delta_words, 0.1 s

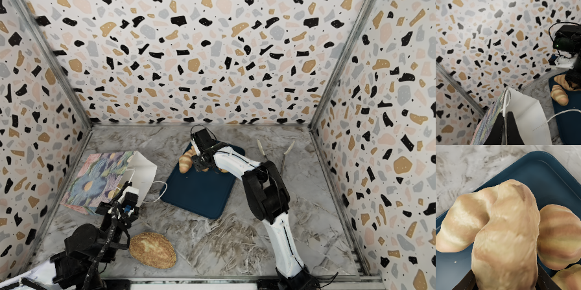R -58 815 609, -25 84 48, 87 -3 50, 52. L -255 599 356, 10 -8 99, 83 56 -4, 3. Camera 879, 1 76 65, 100 -1 0

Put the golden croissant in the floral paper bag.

R left 1 up 46 away 5 tipaway 3 tipleft 2 close 2 L right 0 tipaway 0 close 3
